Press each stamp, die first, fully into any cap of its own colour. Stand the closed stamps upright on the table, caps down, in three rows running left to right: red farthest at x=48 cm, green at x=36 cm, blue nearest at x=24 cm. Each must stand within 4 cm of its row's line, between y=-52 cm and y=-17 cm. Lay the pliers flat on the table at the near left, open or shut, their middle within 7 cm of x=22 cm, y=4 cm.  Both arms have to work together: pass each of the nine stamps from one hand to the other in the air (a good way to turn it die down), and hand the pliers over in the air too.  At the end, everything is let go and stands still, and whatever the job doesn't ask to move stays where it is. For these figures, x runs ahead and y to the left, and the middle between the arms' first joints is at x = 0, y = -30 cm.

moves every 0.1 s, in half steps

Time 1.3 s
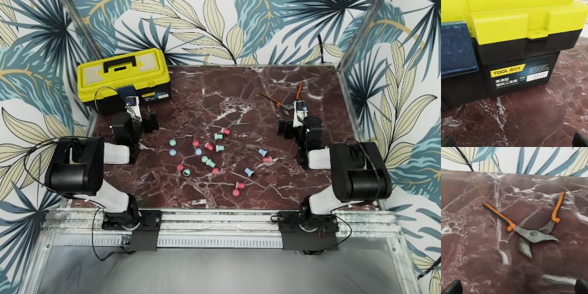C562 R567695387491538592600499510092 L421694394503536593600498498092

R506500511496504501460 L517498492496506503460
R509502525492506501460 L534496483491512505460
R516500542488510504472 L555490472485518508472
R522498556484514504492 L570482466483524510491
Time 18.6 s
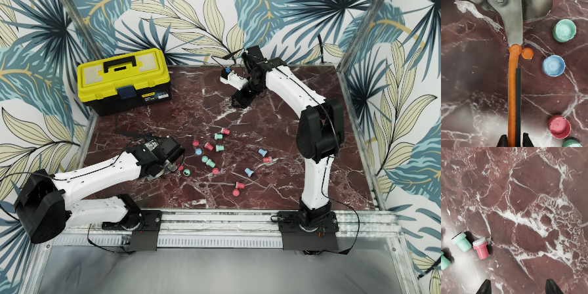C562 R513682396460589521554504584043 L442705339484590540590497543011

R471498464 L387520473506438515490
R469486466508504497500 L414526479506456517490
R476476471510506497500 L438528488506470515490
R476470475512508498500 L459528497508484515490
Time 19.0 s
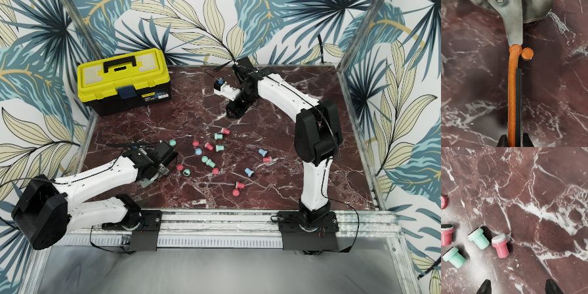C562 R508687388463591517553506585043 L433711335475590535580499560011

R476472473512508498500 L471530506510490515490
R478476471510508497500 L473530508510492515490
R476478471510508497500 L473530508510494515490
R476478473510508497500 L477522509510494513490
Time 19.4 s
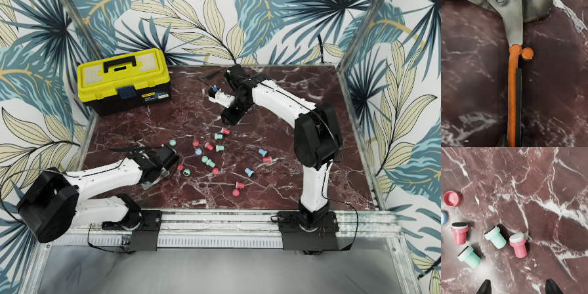C562 R504689381465593515553506585043 L432716336471589537579500561011

R478480471510508497500 L482520502505494509490
R478480471510508497500 L486506498503496506534
R478480471510508497500 L485498492499496504534
R476478473510510499500 L482496486497496506525
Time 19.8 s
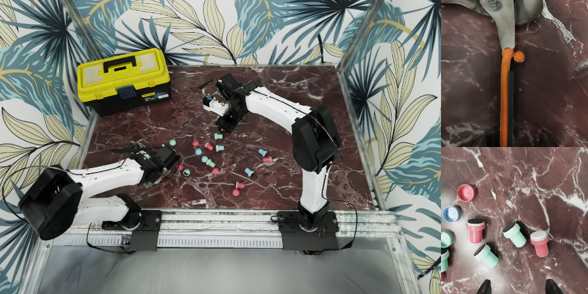C562 R500692374469594514553505585043 L432717339472587541579496562043

R476480473510510499500 L477494481493496509500
R478480473510510499500 L477470481493496509500
R476480471510508499500 L479444483495496509500
R478480473510508499500 L490418489499504510500
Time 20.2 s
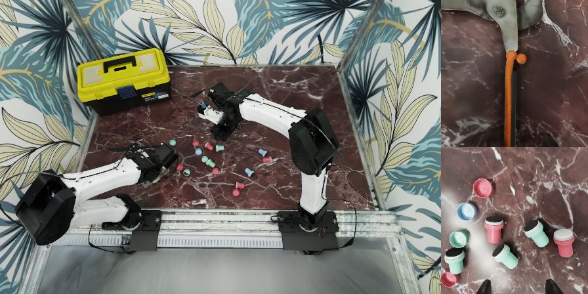C562 R496695368472595512553505585043 L433712339473587541578495562044

R478480475510508499500 L494408489502512512500
R484476486510508501500 L487432482498512516500
R482476484510508501500 L489452481501520522494
R481480480510508499500 L496466486506528527494
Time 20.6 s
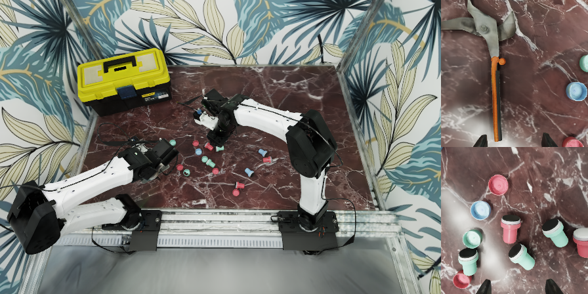C562 R494696363474596512554504584043 L436702339477586546583493555040

R476484471510508499500 L509468493512538529500
R475486467508508499500 L515462504520540526500
R476490469508508497500 L515460510524540525500
R478490475508510499500 L516460514526538525500
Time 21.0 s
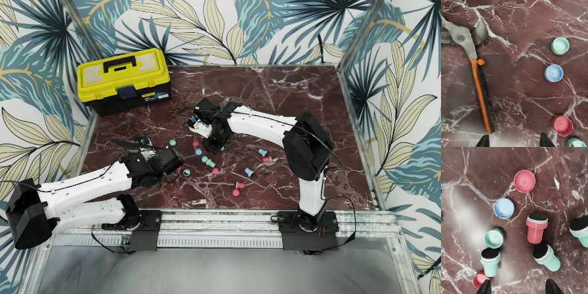C562 R489697356476597511553504585043 L442699338483581556594496535038

R486490486508510499500 L506470511519528522500
R488494487506508499500 L504474512519524520500
R489496491508508497500 L502476512517522520500
R486498488508506497500 L503478510519524518500
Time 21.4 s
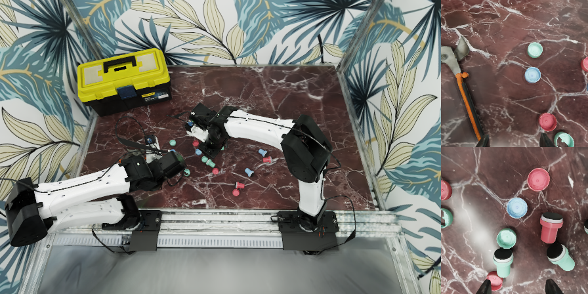C562 R487698352477597511554504584043 L446696339489577563598497521038

R488500489506506497500 L499482508515518518500
R493504495506506497500 L495484505514514516500
R496510499506508497500 L491488505512512517500
R496514499506506497500 L491488505512510515500
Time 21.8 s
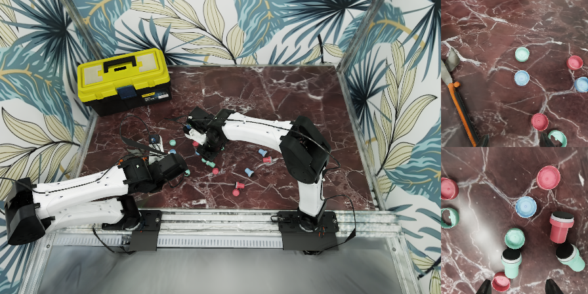C562 R486699350478597510555504584043 L448694340492574567599499512038

R492514497506506497500 L491490505510510515500
R492510499506504497500 L490490503510508515500
R492504503508504499500 L486494502508504513500
R495500507508504499500 L484494502508502513500
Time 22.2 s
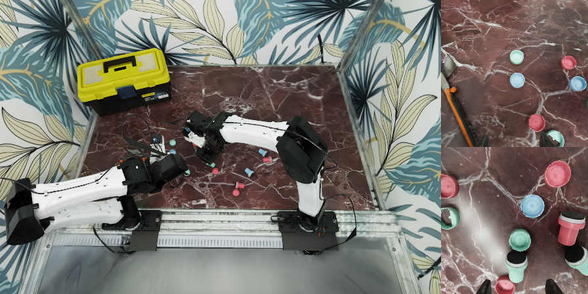C562 R486701349479597510555504584043 L449693340494572569600500508038

R497496508508506499500 L482496502508500511500
R497496508508504499500 L482496500508500511500
R497496506508504499500 L482496500506498511500
R497496506508504499500 L484496500505498509500
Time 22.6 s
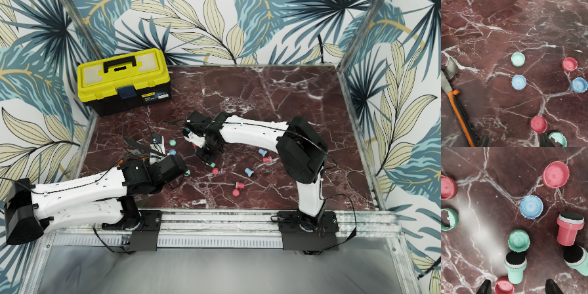C562 R486701349479597511555502583043 L448693341493571570600502508038

R497496506506504499500 L486498500503498508500
R499496504 L490500499
R501496504 L494502499
R498496502 L498502498
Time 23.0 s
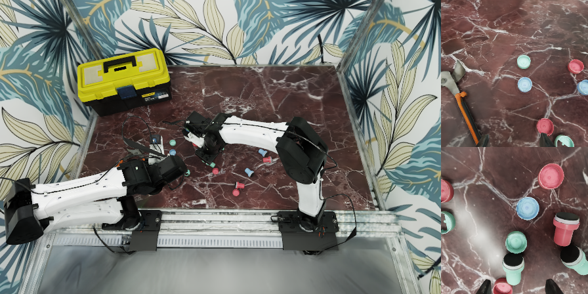C562 R486701350480597513557500582043 L447693341491569571600505509038

hold
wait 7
R496508499498498500500
R496518499497498496500
R494530497495498495500
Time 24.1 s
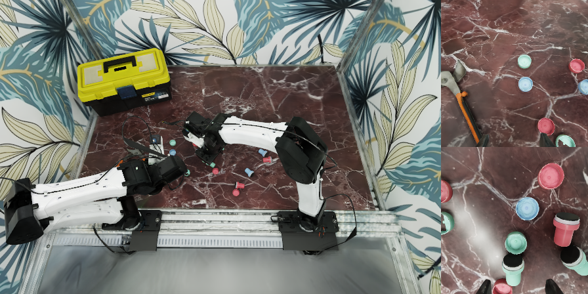C562 R485702350481597513557500582043 L447693341490569571600505508038

R491542495495498491500
R495546495493498491500
R499544496493500491500
R504536497495500493500
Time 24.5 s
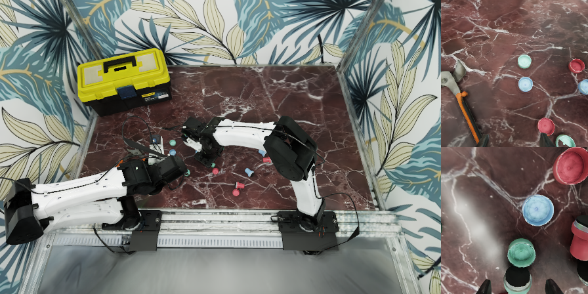C562 R485709348486599509556500583043 L447693341490569571600505508038

R504528499495500495500
R502518500
R504516499497500496500
R504512499
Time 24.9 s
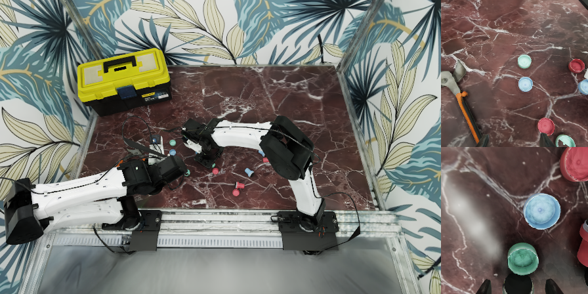C562 R485711348488599508556500583043 L447693341490569571600505508038

R504510499
R502508500
R502508500
R502508500
R502506500
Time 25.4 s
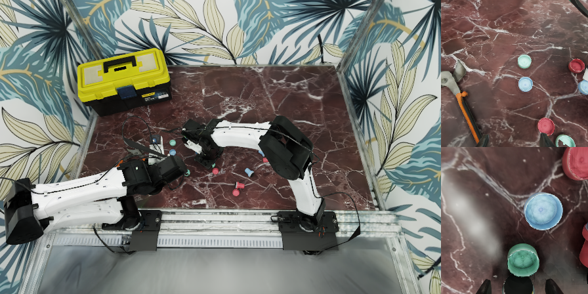C562 R485712348488599508556500583043 L447693341490569571600505508038

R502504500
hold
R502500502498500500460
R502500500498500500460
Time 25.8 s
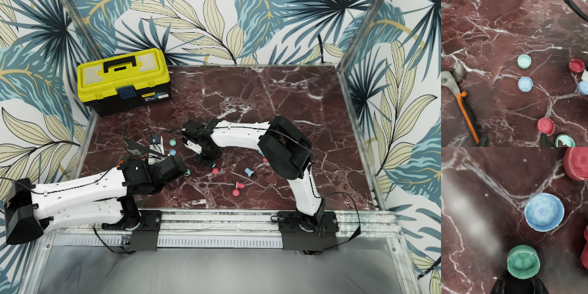C562 R485712348488599508556500583024 L447693341490570571600505508038

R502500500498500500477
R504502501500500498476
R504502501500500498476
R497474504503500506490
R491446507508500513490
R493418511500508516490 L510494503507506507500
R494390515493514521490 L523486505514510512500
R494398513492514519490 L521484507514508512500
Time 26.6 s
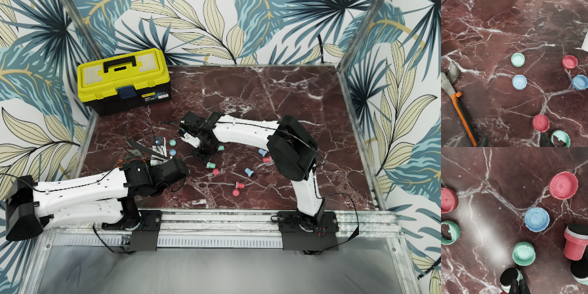C562 R482701351480597509557504582000 L449693340492569572600507503038

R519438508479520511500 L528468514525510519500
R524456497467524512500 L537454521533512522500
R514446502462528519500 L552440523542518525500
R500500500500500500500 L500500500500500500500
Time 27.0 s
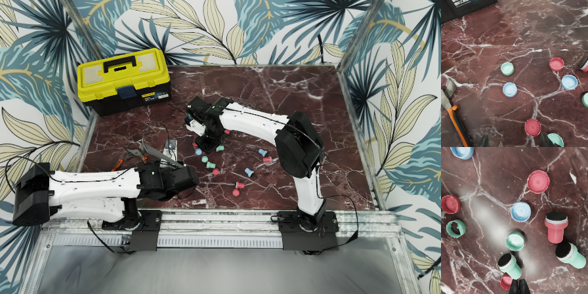C562 R485695354476597501566516573000 L455692340492561579598519495038

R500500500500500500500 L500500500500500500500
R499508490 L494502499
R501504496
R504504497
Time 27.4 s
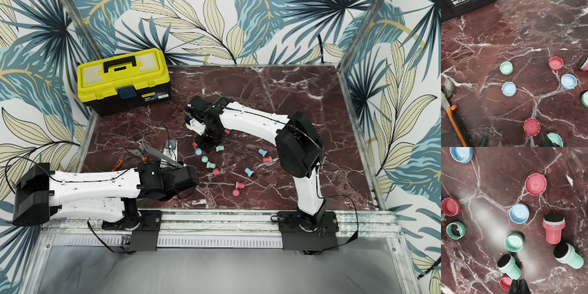C562 R485695354477597502566515574000 L454692340492562578598518496038

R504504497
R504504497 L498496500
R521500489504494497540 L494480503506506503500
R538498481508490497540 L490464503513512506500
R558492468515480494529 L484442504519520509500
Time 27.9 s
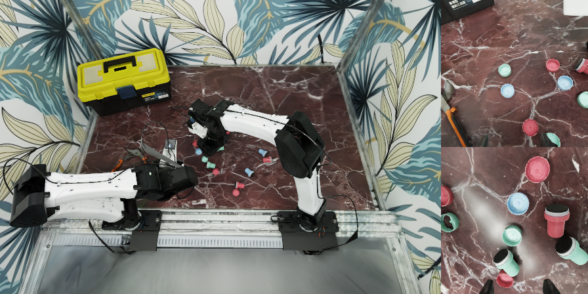C562 R489699351480598499565514575040 L455690340496561579598516493038

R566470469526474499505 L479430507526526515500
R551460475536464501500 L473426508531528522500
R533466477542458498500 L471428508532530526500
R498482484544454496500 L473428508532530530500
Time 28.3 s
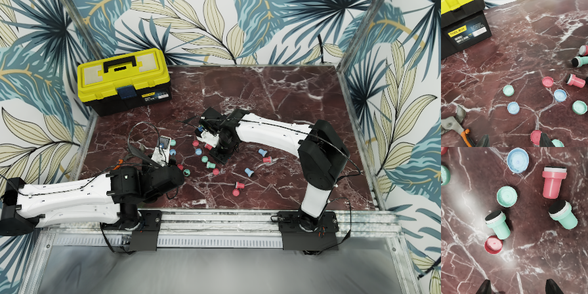C562 R498696345482598509552502585043 L452678340507550586596520481038

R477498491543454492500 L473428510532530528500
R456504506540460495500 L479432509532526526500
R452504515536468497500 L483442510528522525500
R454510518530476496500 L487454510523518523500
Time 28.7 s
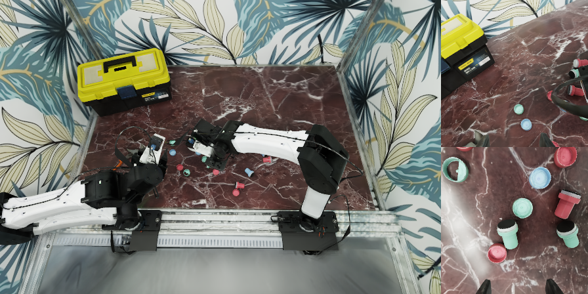C562 R493697343483596520534486593043 L449668341516538591591531471038

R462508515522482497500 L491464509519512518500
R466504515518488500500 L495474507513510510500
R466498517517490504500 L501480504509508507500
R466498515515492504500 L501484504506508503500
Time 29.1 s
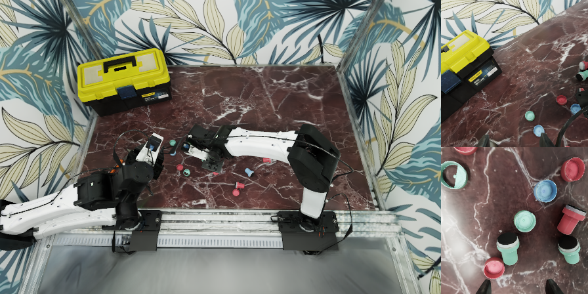C562 R490700344484596525527480594043 L448665342518534592587539469038

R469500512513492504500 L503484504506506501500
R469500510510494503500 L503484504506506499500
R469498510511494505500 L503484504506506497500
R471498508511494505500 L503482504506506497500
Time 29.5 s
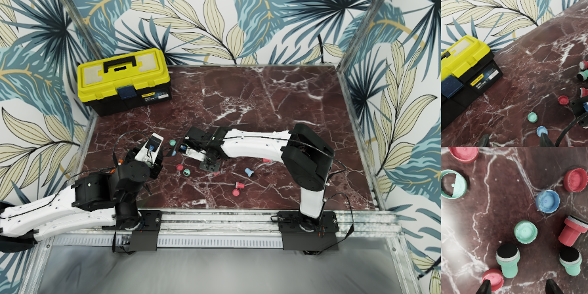C562 R487702345484595526525478594043 L447663342519533593585542468038

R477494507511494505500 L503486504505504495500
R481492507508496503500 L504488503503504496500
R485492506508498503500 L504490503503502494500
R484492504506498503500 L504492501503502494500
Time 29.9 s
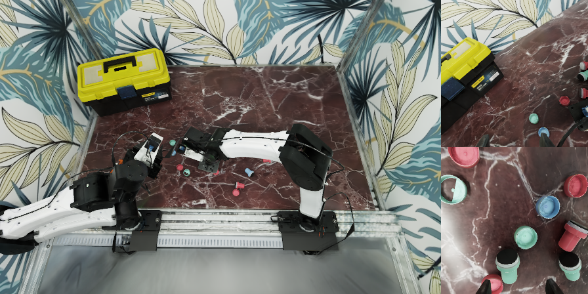C562 R486703345484595527524477594043 L447663342520532593584543467038

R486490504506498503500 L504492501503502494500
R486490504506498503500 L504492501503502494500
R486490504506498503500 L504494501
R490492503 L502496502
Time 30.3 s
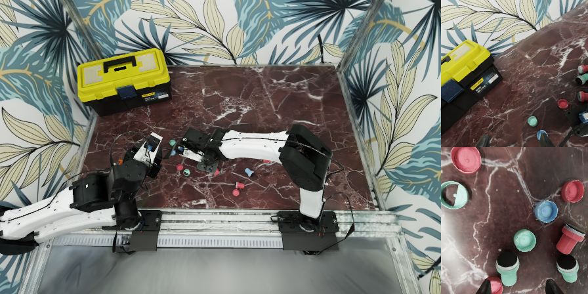C562 R485702345483594529524475594043 L447662342522531593585541467038

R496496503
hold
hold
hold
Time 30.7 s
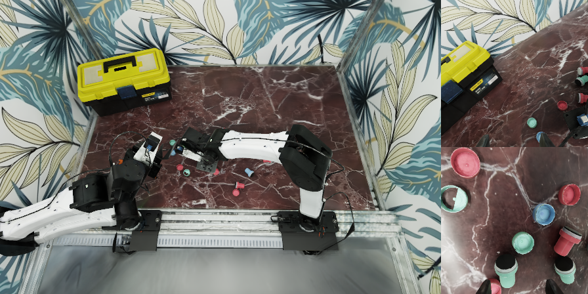C562 R485702345482594530524474594043 L448662342522530593585540467038

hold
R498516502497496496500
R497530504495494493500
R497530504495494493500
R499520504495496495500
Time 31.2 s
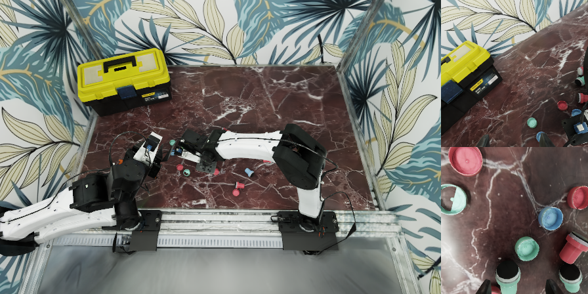C562 R484705346485594529520474595043 L448662342522530593585540467038

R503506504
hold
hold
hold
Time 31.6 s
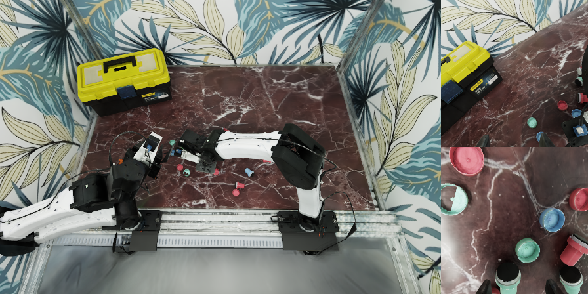C562 R484705346485594529519474595043 L448662342522530593585540467038

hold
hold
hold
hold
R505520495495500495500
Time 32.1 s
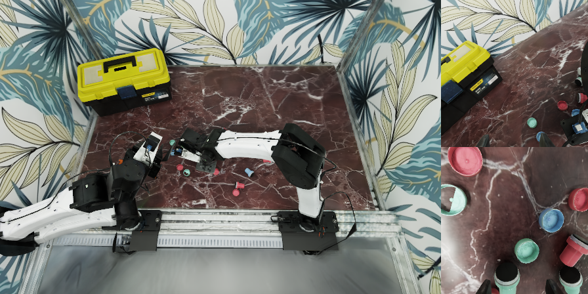C562 R484705346484595528519475595043 L448662342522530593585540467038

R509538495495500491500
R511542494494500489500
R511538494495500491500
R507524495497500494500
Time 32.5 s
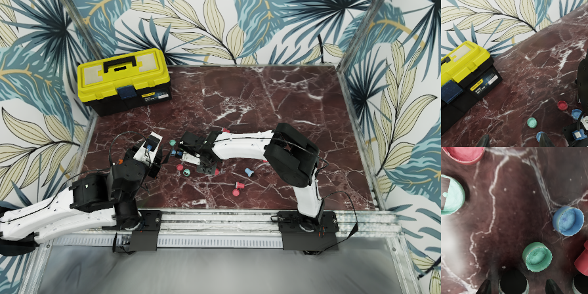C562 R485711345488596526518477596043 L448662342522530593585540467038

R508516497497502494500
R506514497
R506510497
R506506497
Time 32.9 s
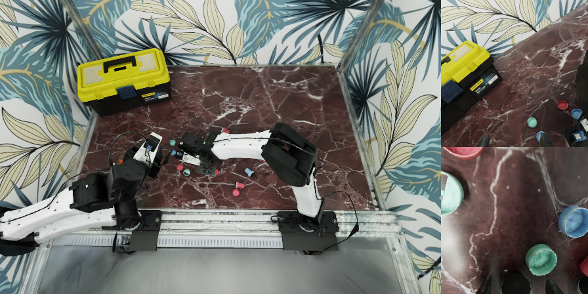C562 R485712345490596525518477596043 L448662342522530593585541467038

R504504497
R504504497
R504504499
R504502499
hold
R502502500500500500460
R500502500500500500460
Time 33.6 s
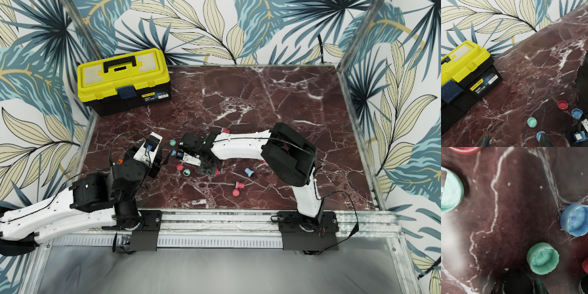C562 R485712345491597524518478596024 L448662342522530593585541467038

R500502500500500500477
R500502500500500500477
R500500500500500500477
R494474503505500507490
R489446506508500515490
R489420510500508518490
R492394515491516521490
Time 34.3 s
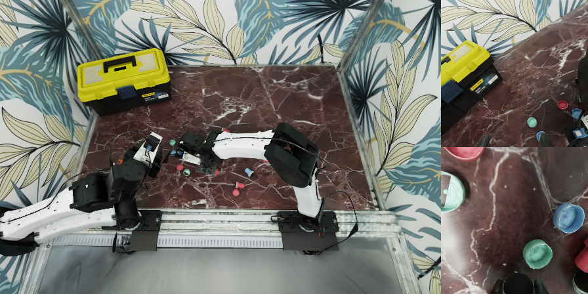C562 R485708346488596525520478596024 L448662342522530593585541467038

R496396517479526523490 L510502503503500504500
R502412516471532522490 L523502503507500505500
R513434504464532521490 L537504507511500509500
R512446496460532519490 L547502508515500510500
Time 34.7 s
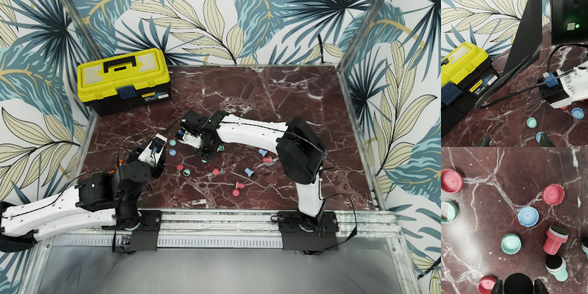C562 R484697351481597516537492592024 L451664343521530593583545467038

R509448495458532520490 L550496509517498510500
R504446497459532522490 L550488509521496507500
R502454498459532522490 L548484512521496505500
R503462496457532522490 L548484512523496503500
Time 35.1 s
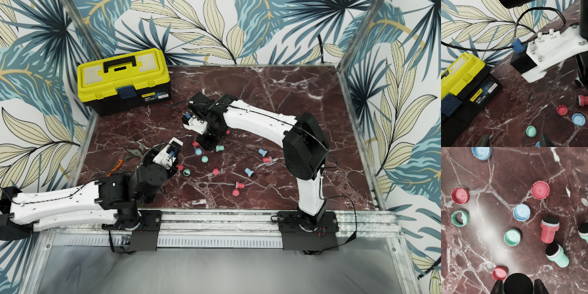C562 R486690355473596503553513584024 L458666344519525595578555470038

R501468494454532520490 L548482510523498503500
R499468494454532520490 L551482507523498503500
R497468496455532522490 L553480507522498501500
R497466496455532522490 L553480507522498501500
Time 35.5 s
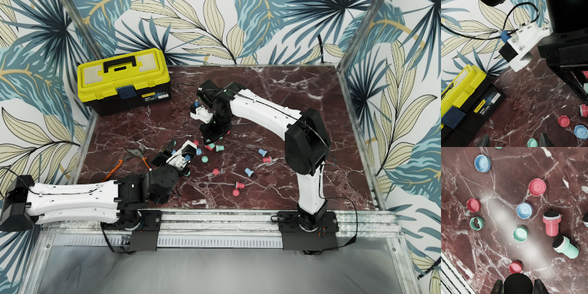C562 R487686357463592490566533568024 L466668346518518597573564475038

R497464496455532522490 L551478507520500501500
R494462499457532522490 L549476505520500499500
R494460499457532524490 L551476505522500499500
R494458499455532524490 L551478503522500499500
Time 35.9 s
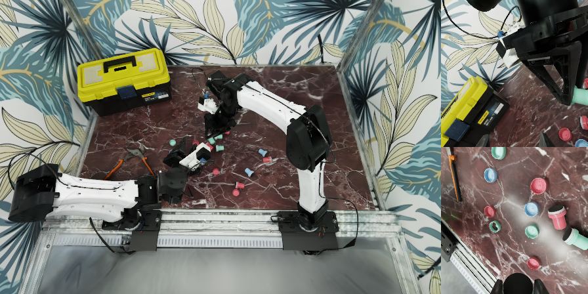C562 R489682360452586481572551547024 L473669347517512598566572480038

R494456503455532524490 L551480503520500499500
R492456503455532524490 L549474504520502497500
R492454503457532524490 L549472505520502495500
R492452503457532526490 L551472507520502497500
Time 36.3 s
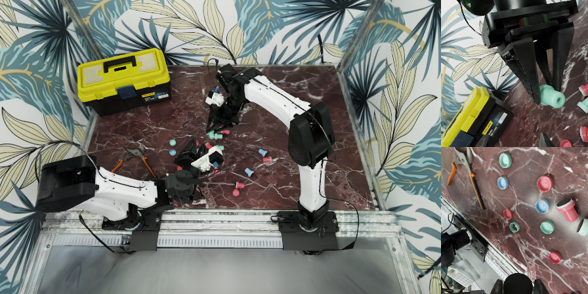C562 R490677363441576475574564521024 L480671349517505598560579486038

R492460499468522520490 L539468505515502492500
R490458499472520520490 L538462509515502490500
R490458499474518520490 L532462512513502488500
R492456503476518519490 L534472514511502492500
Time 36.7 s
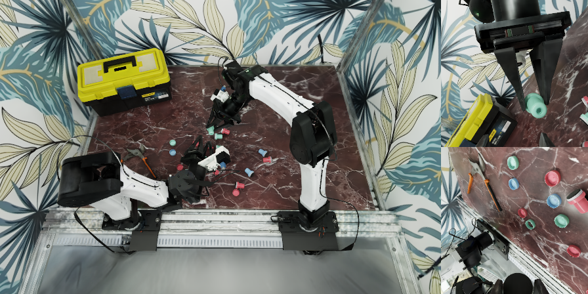C562 R490674364433569472571570502024 L485670350516500599559580490038

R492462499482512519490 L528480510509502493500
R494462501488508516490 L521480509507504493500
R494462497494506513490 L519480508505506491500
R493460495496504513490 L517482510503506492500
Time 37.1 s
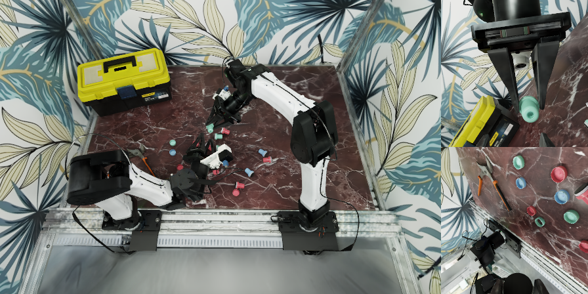C562 R490672365429565471569572493024 L486669352515498599559580493038

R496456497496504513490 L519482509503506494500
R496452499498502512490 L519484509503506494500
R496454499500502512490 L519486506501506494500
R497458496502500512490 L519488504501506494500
